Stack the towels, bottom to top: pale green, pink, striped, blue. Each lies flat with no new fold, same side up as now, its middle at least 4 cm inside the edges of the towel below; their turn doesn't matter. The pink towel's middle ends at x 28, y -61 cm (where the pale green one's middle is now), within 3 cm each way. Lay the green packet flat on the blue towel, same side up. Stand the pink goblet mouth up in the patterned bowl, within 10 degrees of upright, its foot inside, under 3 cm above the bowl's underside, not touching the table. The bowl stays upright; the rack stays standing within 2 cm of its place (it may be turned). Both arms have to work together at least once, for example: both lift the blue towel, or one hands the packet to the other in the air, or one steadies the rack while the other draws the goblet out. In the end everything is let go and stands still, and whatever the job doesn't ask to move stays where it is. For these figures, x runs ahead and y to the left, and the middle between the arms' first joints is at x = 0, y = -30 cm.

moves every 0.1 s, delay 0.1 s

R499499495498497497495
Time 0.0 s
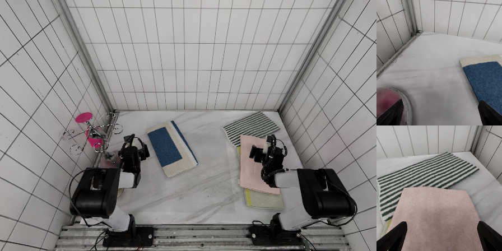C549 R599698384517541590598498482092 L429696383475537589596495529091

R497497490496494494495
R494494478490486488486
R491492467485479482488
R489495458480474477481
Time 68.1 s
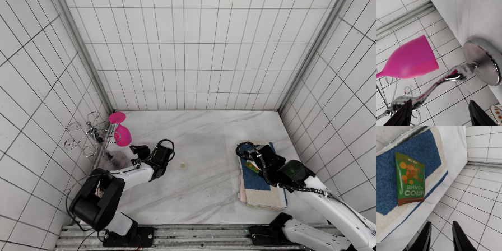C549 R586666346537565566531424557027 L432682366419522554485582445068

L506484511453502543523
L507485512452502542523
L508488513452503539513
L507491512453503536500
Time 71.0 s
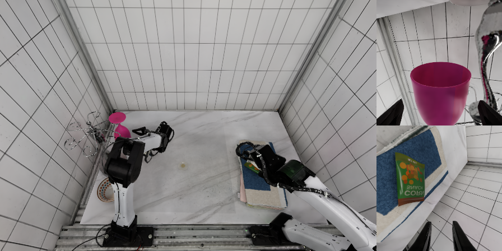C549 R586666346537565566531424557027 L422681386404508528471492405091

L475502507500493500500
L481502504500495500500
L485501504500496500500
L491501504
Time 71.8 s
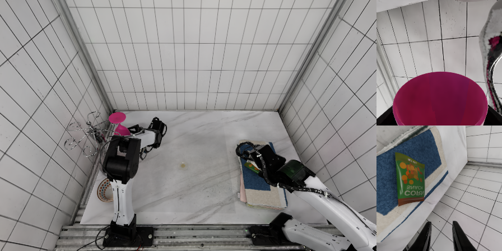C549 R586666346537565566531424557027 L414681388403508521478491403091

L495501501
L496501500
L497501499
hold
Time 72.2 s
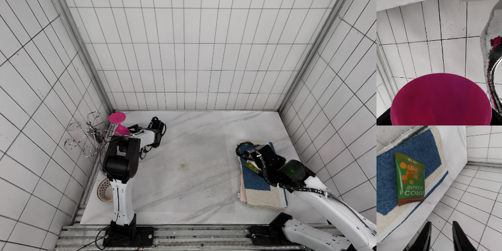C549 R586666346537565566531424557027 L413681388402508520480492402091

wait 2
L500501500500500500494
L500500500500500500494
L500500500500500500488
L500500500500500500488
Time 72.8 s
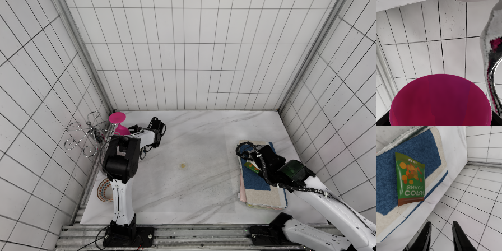C549 R586666346537565566531424557027 L413682388402508520480491402084

L500500500500500500488
L500500500500500500488
L500500500500500500494
L500500500500500500494
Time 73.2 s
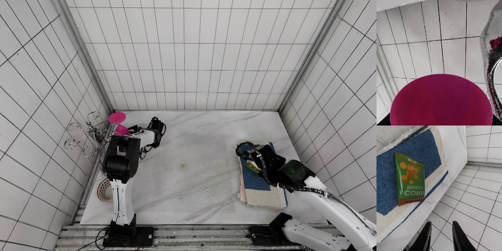C549 R586666346537565566531424557027 L413682388402508520480491402080

L500492500500500500494
L499485501500499500504
L497479502
L496476503501498500500
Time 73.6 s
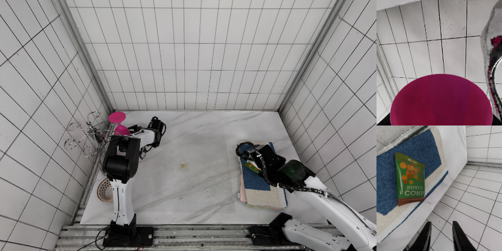C549 R586666346537565566531424557027 L413680388402508520480492402080

L491482501500497500500
L488486501500496500500
L491492500499497500500
L494497499
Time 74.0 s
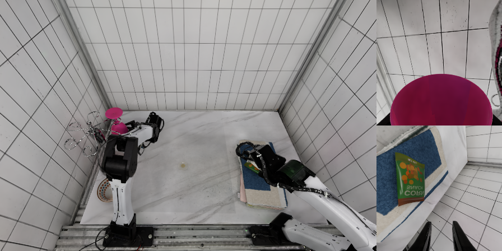C549 R586666346537565566531424557027 L410675390402508517483494402080

L496499496
L494499494499498500500
L492499489
L492498485
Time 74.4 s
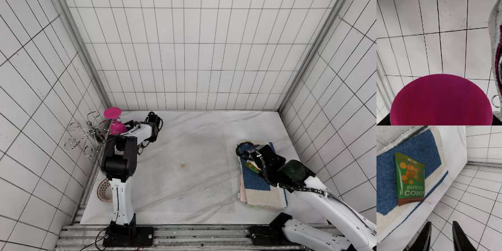C549 R586666346537565566531424557027 L409675390401508515484493401080

L493498482499499499500
L494495479499499498500
L496489479502499496500
L496486479504499495500
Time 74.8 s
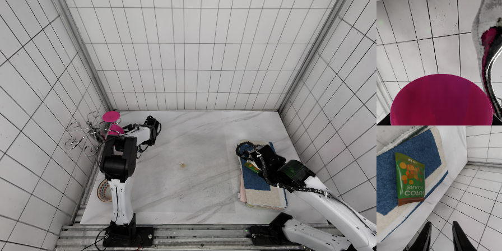C549 R586666346537565566531424557027 L407678385401508513486489402080

L499489478503500495500
L501492477501501495500
L505494480501503496500
L509494482501504496500
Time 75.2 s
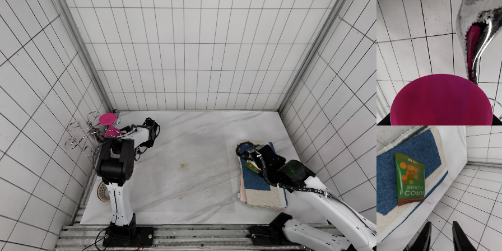C549 R586666346537565566531424557027 L406677379401510513486490401080

L515493487502506496500
L521493492502507497500
L525494495502508497500
L525494497502508497500
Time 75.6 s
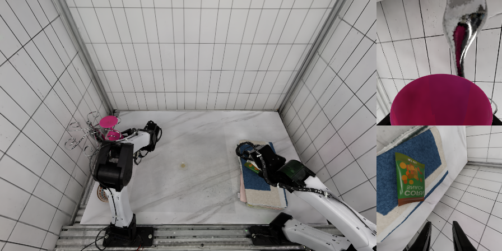C549 R586666346537565566531424557027 L410676377402511518481491402080

L524495497501508498500
L522494497501508498500
L518493498501507498500
L516493499502505498500
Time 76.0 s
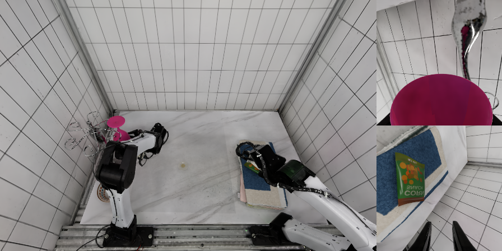C549 R586666346537565566531424557027 L418677377404511526473491404080

L513492500502504498500
L513493501501504499500
L512493501501504499500
L512493501501504499500
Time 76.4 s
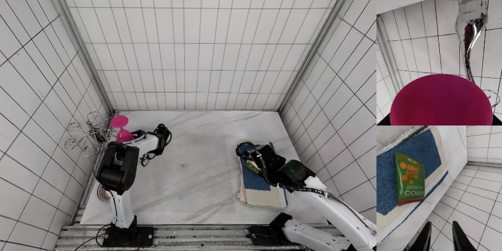C549 R586666346537565566531424557027 L421676378405511529470491405080

L512493502501504499500
L510494501501503499500
L507494500
L505493500
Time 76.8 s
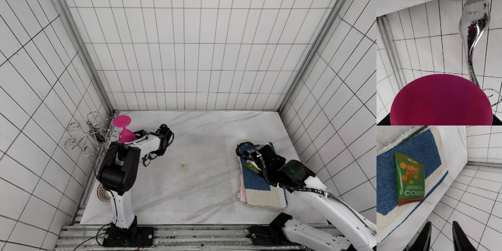C549 R586666346537565566531424557027 L423676378406511532467491406080

L504494500
L504494500
L504494500
L503495500
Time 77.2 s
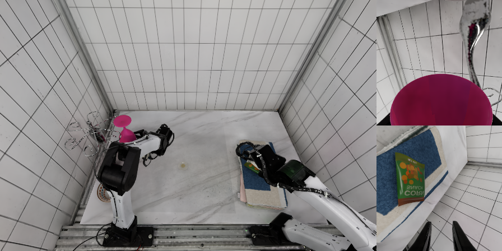C549 R586666346537565566531424557027 L424676378406511532467491406080

L502495499
L500496499
L500496499
L500497499
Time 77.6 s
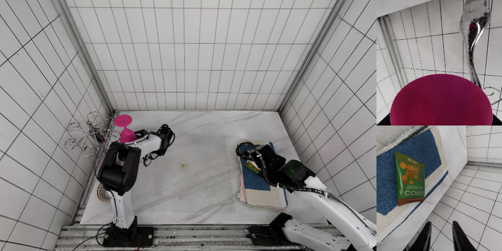C549 R586666346537565566531424557027 L425675378406511533466491406080

L500498500
hold
hold
hold
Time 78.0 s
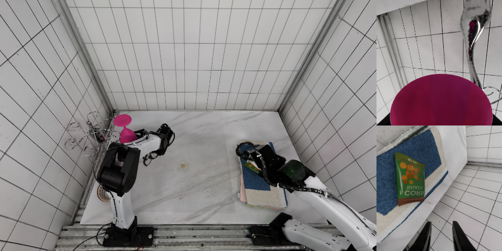C549 R586666346537565566531424557027 L425675378406511533466492406080

L508500502500503500500
L515499503500505501500
L534499505500510501500
L549501505500514502500
L556506506503516500500
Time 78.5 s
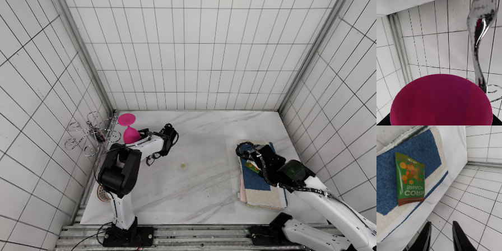C549 R586666346537565566531424557027 L432674379409511540459493409080

L556511508506515498500
L537517513518507489500
L521523517528501481500
L512527521536497473500
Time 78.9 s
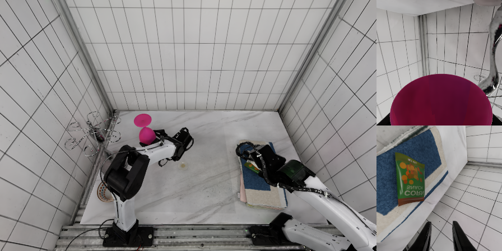C549 R586666346537565566531424557027 L449674382417511555445505416080

L509526524541496468500
L508523524543496466500
L507522524544495464500
L506522524544496464500
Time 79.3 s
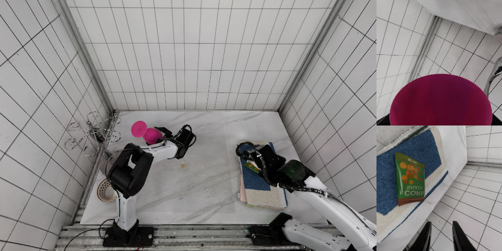C549 R586666346537565566531424557027 L453677388420513558455550426080

L506522524544496463500
L505519524545496463500
L505517525545496462500
L504516525545497462500
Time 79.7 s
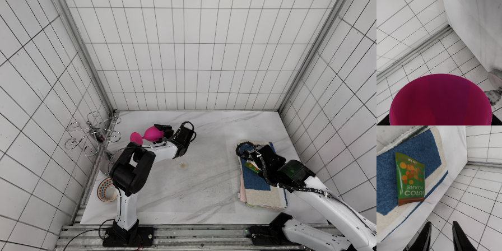C549 R586666346537565566531424557027 L455679394423515561481587455080

L502515525545497461500
L496513525545497461500
L491510525545496460500
L484508525545496460500
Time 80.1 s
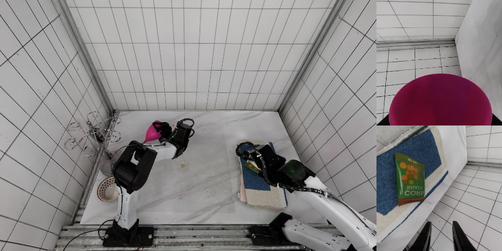C549 R586666346537565566531424557027 L456680400426515565515599495080

L479506526545496460500
L473505525546496461500
L469504525546496462500
L463500524548496463500
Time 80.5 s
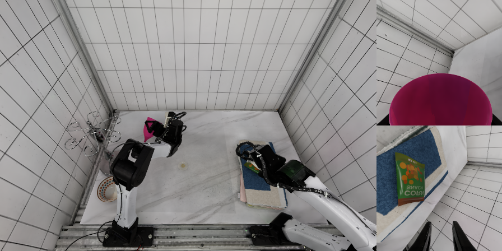C549 R586666346537565566531424557027 L448679406427513567547580536080

L459497523549497464500
L452492519551497468500
L446488516553497471500
L446497513546497480500
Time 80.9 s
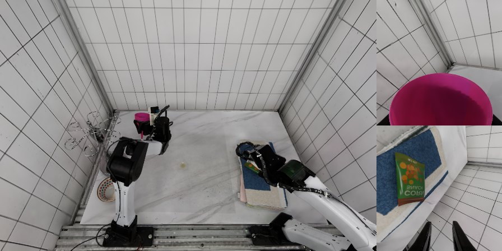C549 R586666346537565566531424557027 L434675412425506566562539568080

L448506510539496489500
L464515508527498496500
L478517507518500500500
L491510505513502501500
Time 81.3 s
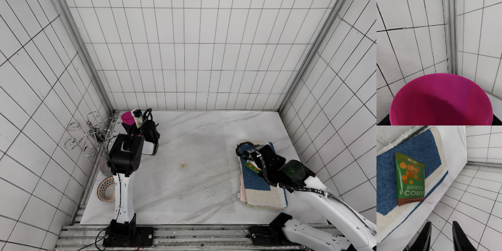C549 R586666346537565566531424557027 L417680414419496559558509581080

L497506504511502501500
L500509503508503501500
L499514503505502501500
L499516502503502502500
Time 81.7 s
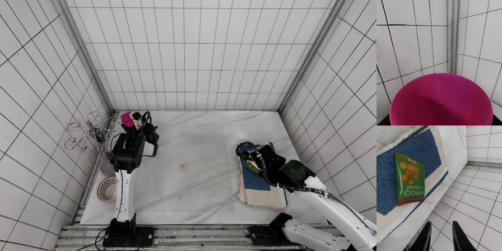C549 R586666346537565566531424557027 L416681415419491558558502581080

L499516502502502502500
L499513501502502502500
L499510501502503501500
L499508501502503501500
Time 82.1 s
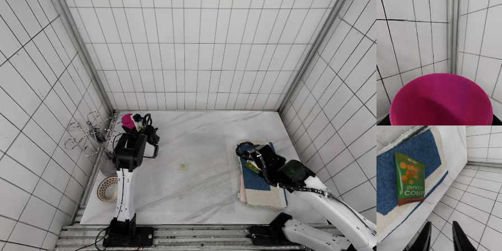C549 R586666346537565566531424557027 L416684415419491558558502581080

L499508502502503501500
L499508501502502501500
L499508501502502501500
L499508501502502501500
L499507501502502501500
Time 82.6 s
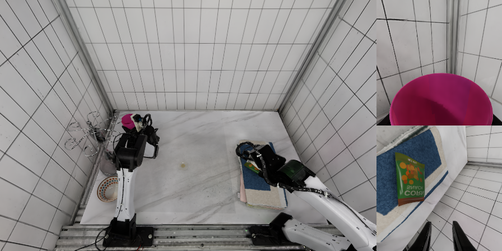C549 R586666346537565566531424557027 L416685415420490559559501581080

L498507501
L498506501
L498506501
L499506500497500501500
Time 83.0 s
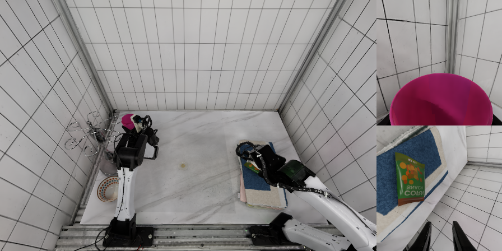C549 R586666346537565566531424557027 L416685415421488560560499580080

L499506500497500501500
L499506500497499500500
L499506499
L499506499
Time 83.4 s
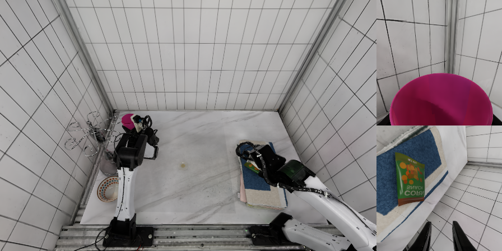C549 R586666346537565566531424557027 L416685416421487560561499579080

L499506499
L499506499
L499505499
L499505499
L499505500497499500514
L500503501498500500512
L500501501499500500509
L501489501504500500500
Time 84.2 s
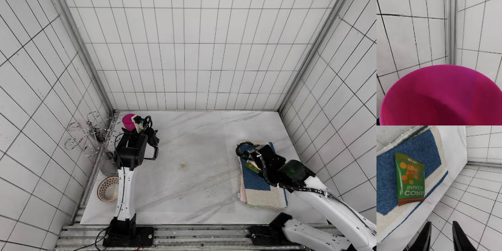C549 R586666346537565566531424557027 L416690416421492560560507580091

L502483501506501498500
L502481500506501496500
L502480501504501492500
L502477500502500489500
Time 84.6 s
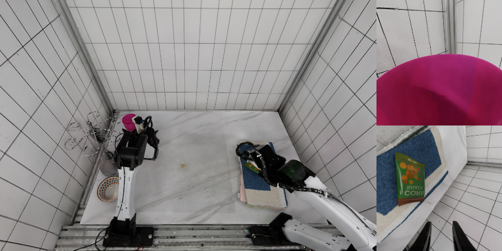C549 R586666346537565566531424557027 L416693416420496560560510580091

L502471499502500486500
L502467500502500485500
L502472499501500484500
L503478500499500484500
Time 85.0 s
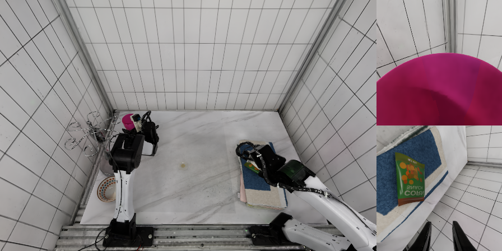C549 R586666346537565566531424557027 L416692415420511559560509579091

L503479502499500484500
L503476504500500484500
L503473504502500486500
L503472503504500488500
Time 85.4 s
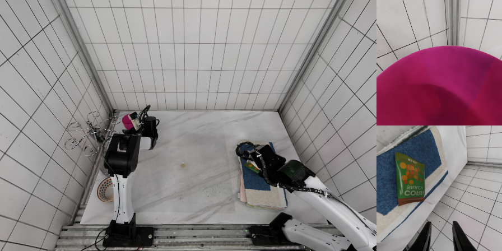C549 R586666346537565566531424557027 L416694415421526556560510579091

L503471503507500492500
L504470504509501494500
L504466507511501496494
L504462509513501497494
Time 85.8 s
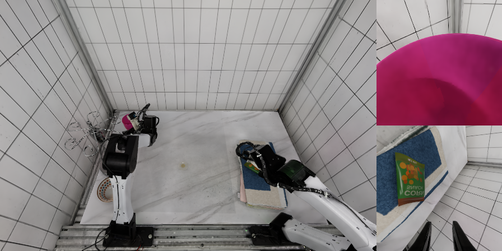C549 R586666346537565566531424557027 L416697413423535553560512579090

L503460510514501497488
L503462510514501498488
L502470508511500498488
L502483505507500499488
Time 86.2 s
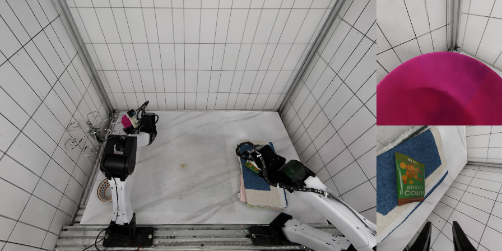C549 R586666346537565566531424557027 L416690415424532556561506579077

L501494503504500500494
L501499501501500500494
L503494499500500500494
L505490498499500500504
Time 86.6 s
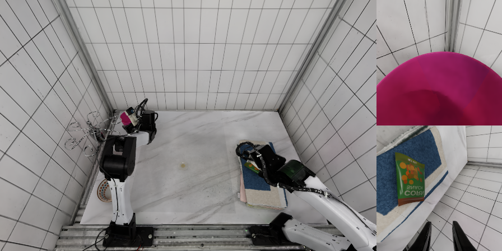C549 R586666346537565566531424557027 L416687416424530557560501580077

L513482491499501500500
L521476485499502501500
L537479472499504501500
L547489460497506502500
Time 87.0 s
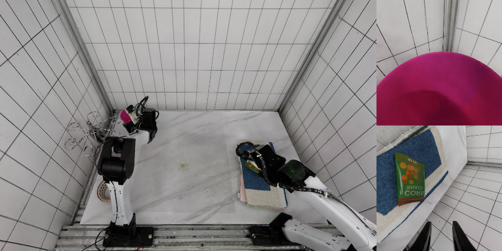C549 R586666346537565566531424557027 L420680415426529560562497578077

L548501449494506502500
L544505446493506503500
L535503441494505503500
L528500437495505503500
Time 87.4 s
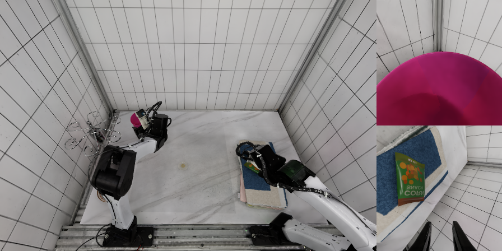C549 R586666346537565566531424557027 L438675402433529568571496571077

L519498431495506504500
L513497427495507504500
L505498425495507505500
L500498426495507505500
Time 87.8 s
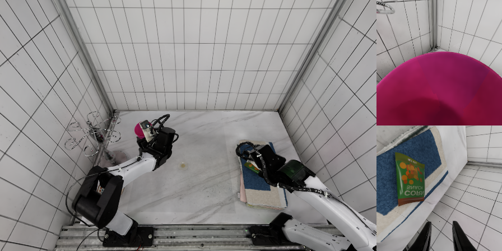C549 R586666346537565566531424557027 L448670382442529576578494562077

L492501427494506506500
L486504428493505508500
L480507432492504509500
L476510436492503510500
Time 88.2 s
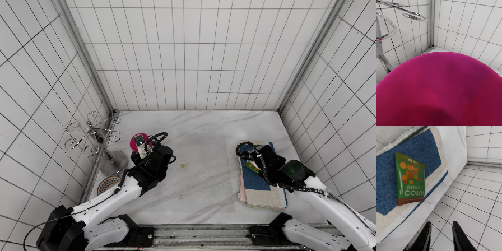C549 R586666346537565566531424557027 L449664360452528583585489552077

L477513450491501511500
L479516462491499512500
L483517477491498513500
L487516487492497513500
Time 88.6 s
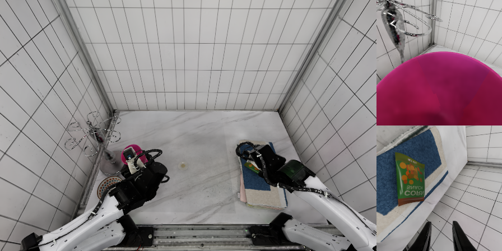C549 R586666346537565566531424557027 L445662346457529586587488548077

L489512492494497511500
L491511494495498510500
L492509495496498510500
L493509495496498510500
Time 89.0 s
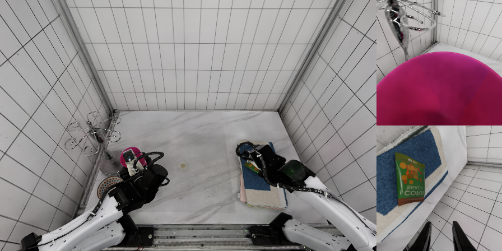C549 R586666346537565566531424557027 L444664344456530585587491548077

L494507496496498509500
L496504498497499506500
L498503499498499503500
hold
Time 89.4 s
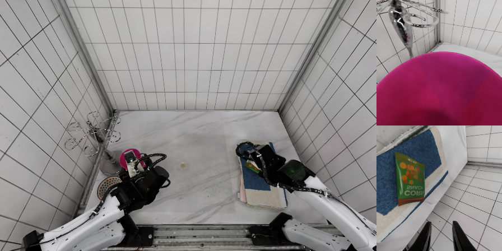C549 R586666346537565566531424557027 L443665343453530583587499550077

hold
hold
hold
hold
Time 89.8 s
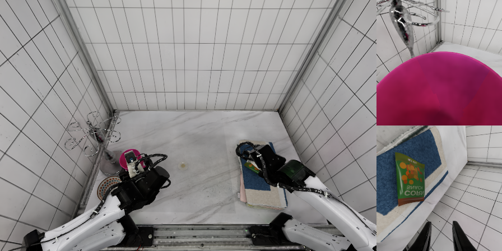C549 R586666346537565566531424557027 L442666343452530582586500550077

L495500499500498500500
L490501497499496500500
L478504491497489501500
L467507487495484502500
L459507483494480503500
L456505482494478502500
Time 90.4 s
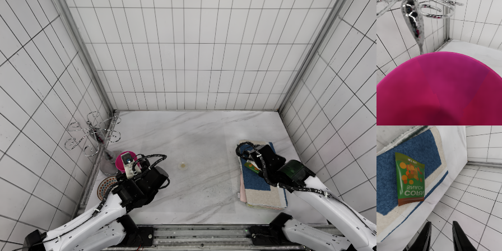C549 R586666346537565566531424557027 L436668341443532576581504559077

L456503482495479502500
L457502483496480502500
L460502485497482501500
L464504488497485501500
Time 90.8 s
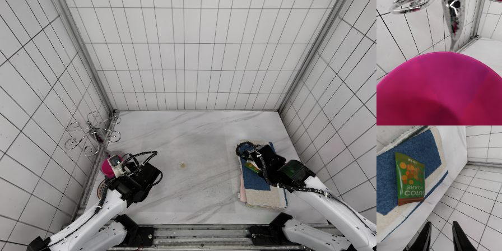C549 R586666346537565566531424557027 L422670335426534558564510576077

L476504492497491501500
L482504497497494500500
L485504500498496499500
L484505500498495498500
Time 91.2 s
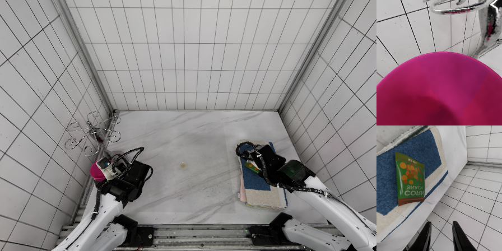C549 R586666346537565566531424557027 L413670332418533547552511585077

L488505501498497498500
L492504504
L494505504500500498500
L494506503500500498500
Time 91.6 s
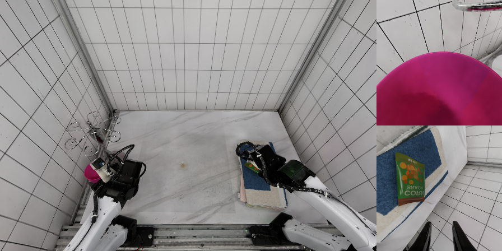C549 R586666346537565566531424557027 L408671330415533540546512588077

L494505504500500497500
L495504504500500497500
L498504505
L501506505501502498500
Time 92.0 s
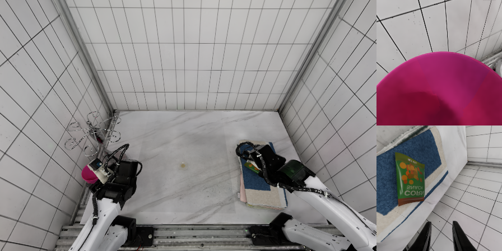C549 R586666346537565566531424557027 L405672330413533537543513589077

L502506505501502498500
L502504504501502498500
L502502505501502497500
L502502504501502498500
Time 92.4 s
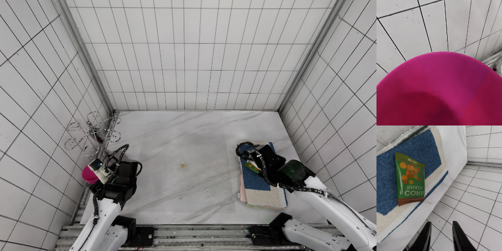C549 R586666346537565566531424557027 L405673330413533537544513589077

L502502504501502498500
L502502504501502498500
L502502504501502498500
L501501503
hold
